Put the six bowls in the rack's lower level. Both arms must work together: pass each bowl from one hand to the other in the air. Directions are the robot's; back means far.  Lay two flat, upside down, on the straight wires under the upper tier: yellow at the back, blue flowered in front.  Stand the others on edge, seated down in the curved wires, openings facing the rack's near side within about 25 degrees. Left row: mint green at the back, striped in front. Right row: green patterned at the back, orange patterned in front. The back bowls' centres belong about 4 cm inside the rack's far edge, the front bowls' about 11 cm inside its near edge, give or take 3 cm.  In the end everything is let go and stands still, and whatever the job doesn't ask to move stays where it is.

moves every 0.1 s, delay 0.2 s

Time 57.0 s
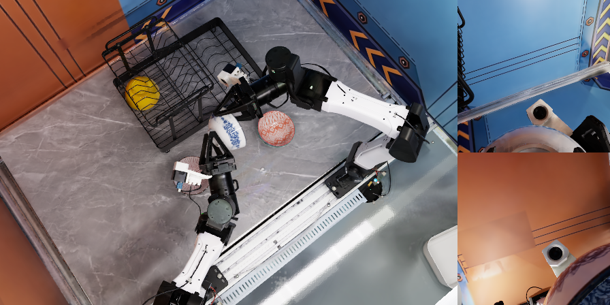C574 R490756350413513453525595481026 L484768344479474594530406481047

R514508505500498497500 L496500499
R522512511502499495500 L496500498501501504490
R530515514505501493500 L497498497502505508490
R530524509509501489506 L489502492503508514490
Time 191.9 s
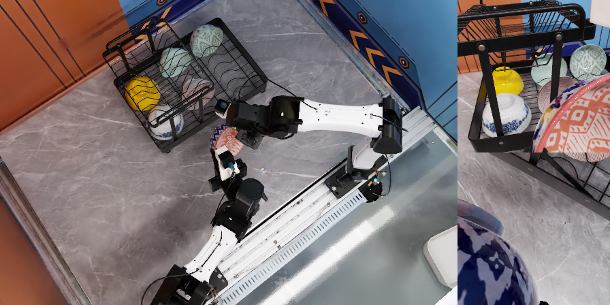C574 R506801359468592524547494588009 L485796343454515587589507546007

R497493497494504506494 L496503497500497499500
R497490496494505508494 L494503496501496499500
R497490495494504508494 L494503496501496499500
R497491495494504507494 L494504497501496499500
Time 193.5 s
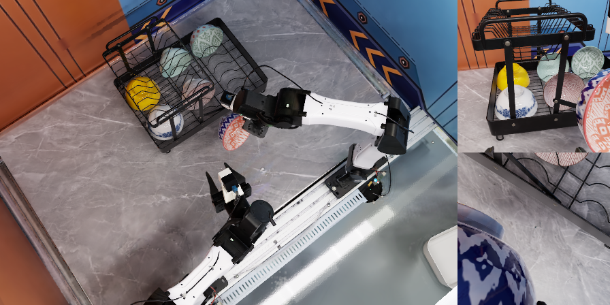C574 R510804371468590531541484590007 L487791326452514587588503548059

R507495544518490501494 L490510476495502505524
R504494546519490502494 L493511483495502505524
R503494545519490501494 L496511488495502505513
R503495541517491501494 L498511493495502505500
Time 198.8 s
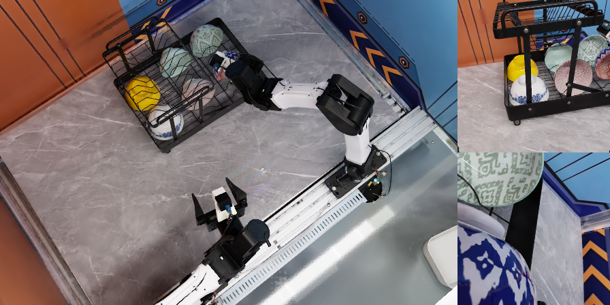C574 R506823428485546588546425547007 L483793316455516588589507544093

R507515499501503498494
R510518498500503497494
R513520495499503495494
R515522493497503494494
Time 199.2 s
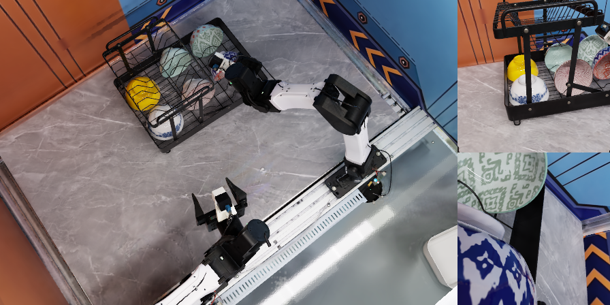C574 R505824427483544588548425546007 L483793316455516588589507544093

R517523490494503491494
R519525489492503489494
R519526488491502488494
R520523487490502486494
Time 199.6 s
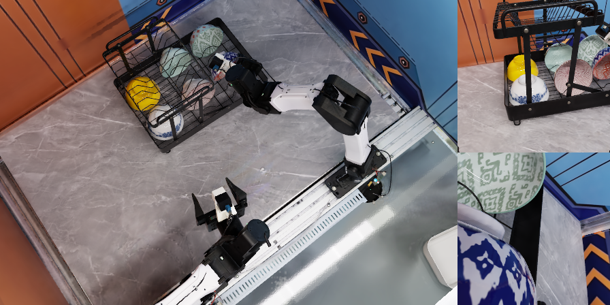C574 R505824427484543589550426545007 L483793316455516588589507544093

R520520486488501485494
R518517488489501485494
R516513490490500488494
R514510493493501490494
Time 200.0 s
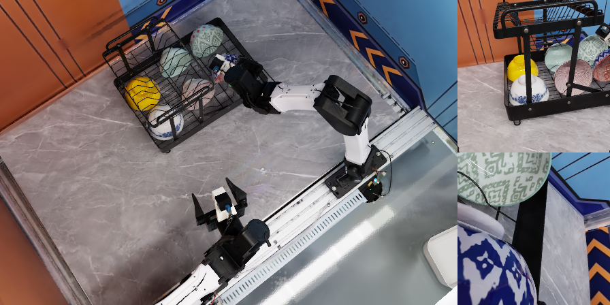C574 R506825426486546587548426547007 L483793316455516588589507544093

R513509494494501492494
R512508495495501493494
R512508495496501493494
R512507495496501494494
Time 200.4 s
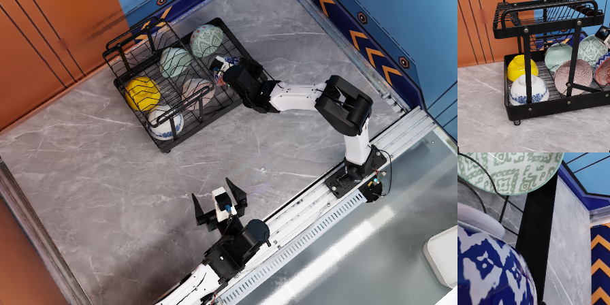C574 R507826425487550586544426550007 L483793316455516588589507544093

R512507495496501494494
R511507496496501494494
R510506497497501495494
R508504499498501496494
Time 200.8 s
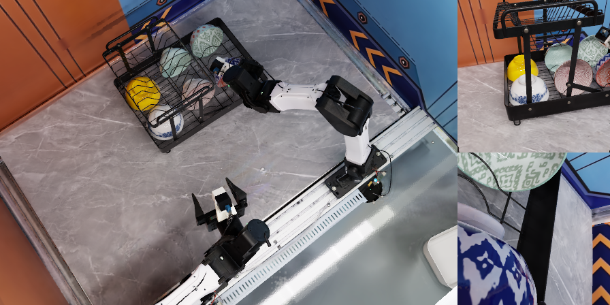C574 R507826424488552585543426552007 L483793316455516588589507544093

R506502500499501497494
R505501501
R503501501
R503501502
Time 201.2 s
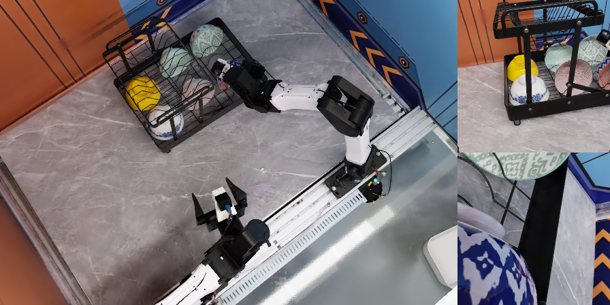C574 R509827423490554583541426553007 L483793316455516588589507544093

R502500502
R502500501
R502500501
R502500501
R502500501
R502500501
R502500501
R502500501
R502500501
R502500501501501499514
R502500501501501499512
R502500501501501500510
R495500498
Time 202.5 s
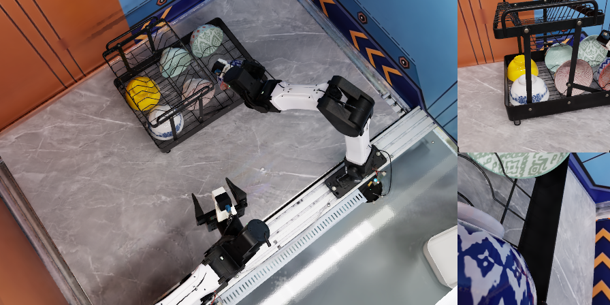C574 R510828423492554583540425553014 L483793316455516588589507544093

R493499498
R493499498
R494499498
R494499498
R498499496500499501500
R503498492
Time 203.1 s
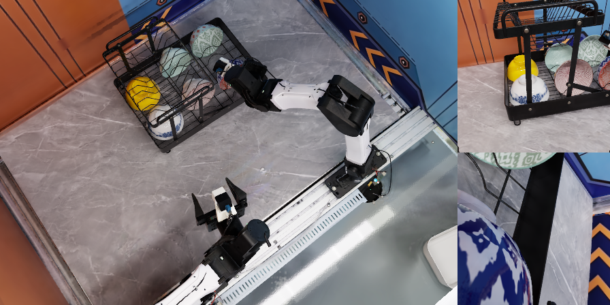C574 R511827424493554584540425552019 L483793316455516588589507544093

R508493485499500499500
R511486479498499499500
R517474481498499501531
R523468485498499501531
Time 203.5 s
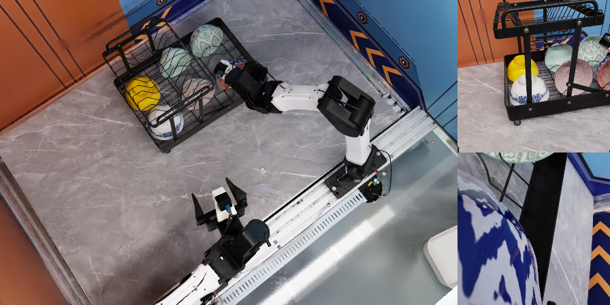C574 R512828422494554584539424552019 L483793316455516588589507544093

R532466489499500501538
R537468491498500500521
R534475494498499499534
R526481495497499500523
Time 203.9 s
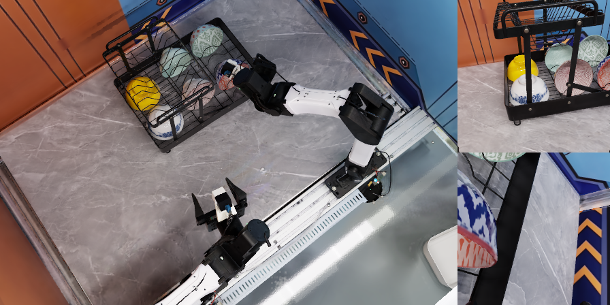C574 R520815417492552585541424550070 L483793316455516588589507544093

R513493495497497499513
R506503494495496498500
R502507494495496498500
R501506495496497499500
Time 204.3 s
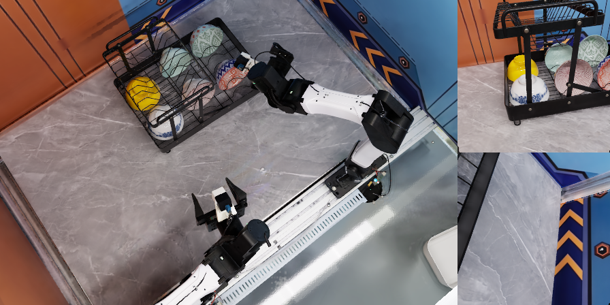C574 R526809418493550586543424548093 L483793316455516588589507544093

R500505495496497499500
R500504496496497500500
R500503496497497500500
R500501498
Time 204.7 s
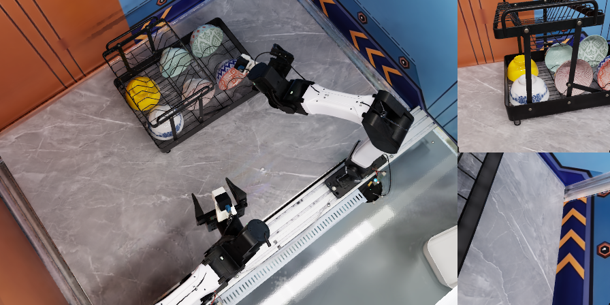C574 R526810417493552585541424550093 L483793316455516588589507544093

hold
hold
hold
hold
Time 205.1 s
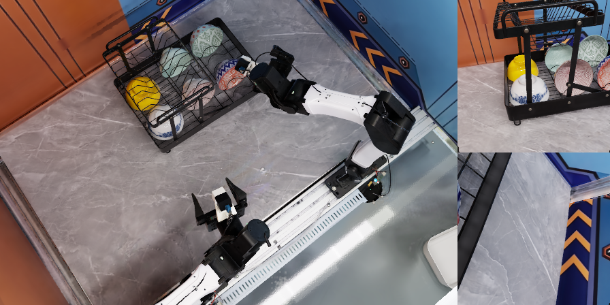C574 R526811416491554584540425553093 L483793316455516588589507544093

hold
hold
hold
hold
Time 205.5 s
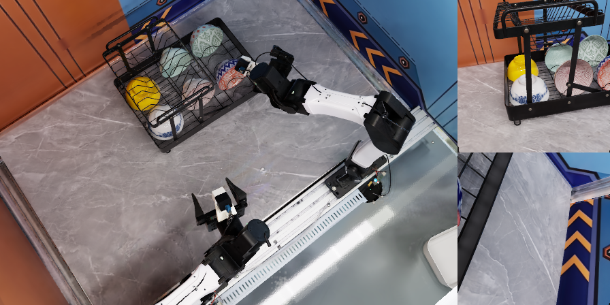C574 R526811416491554583540425553093 L483793316455516588589507544093

hold
hold
hold
hold
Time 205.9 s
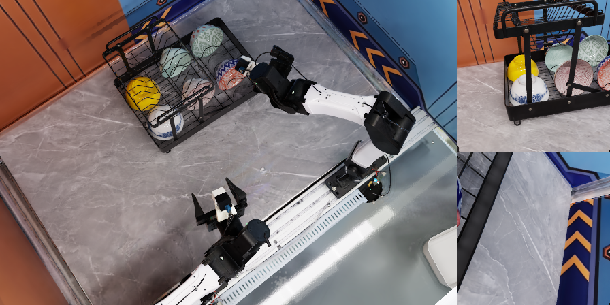C574 R526811416491554583540425553093 L483793316455516588589507544093

hold
hold
hold
hold
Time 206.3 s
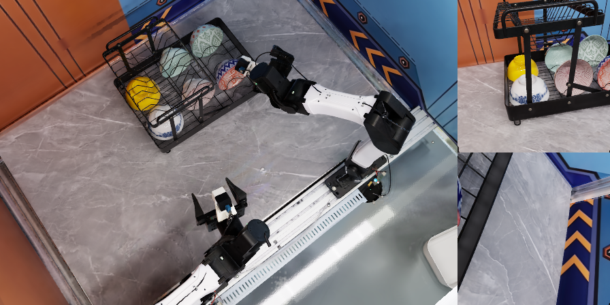C574 R526811416491554583540425553093 L483793316455516588589507544093

done
